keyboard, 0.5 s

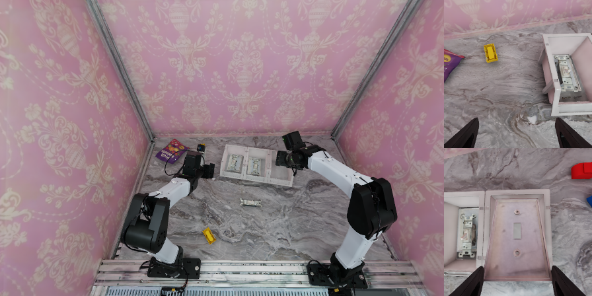R 282 747 554, 4 85 53, 98 8 -19, 70. L -110 766 557, 18 61 77, 97 0 -23, 80. Camera 897, -2 76 65, 100 3 0

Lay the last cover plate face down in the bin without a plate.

R> f4 w1 x21 L> r1 w1 x1
